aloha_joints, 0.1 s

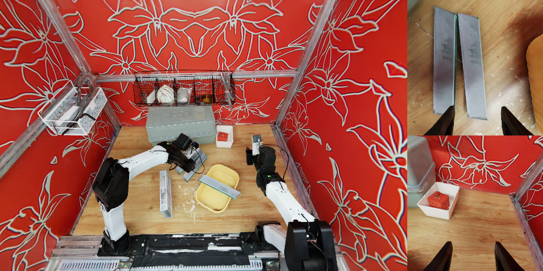R joints 1 63 31 11 3 -7, 367 -307 196, 94 -4 -35, 1 -99 13, 49. L joints -37 111 84 -41 4 3, 348 23 87, 25 -26 -93, -66 -75 3, 53. Camera -134 -63 859, 67 0 -74, -3 -100 -3
[-0.652, 1.930, 1.458, -0.718, 0.062, 0.058, 0.58, 0.012, 1.093, 0.545, 0.183, 0.044, -0.128, 0.53]

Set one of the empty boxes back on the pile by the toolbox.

[-0.654, 1.963, 1.440, -0.691, 0.013, 0.026, 0.57, 0.012, 1.093, 0.545, 0.183, 0.044, -0.128, 0.54]
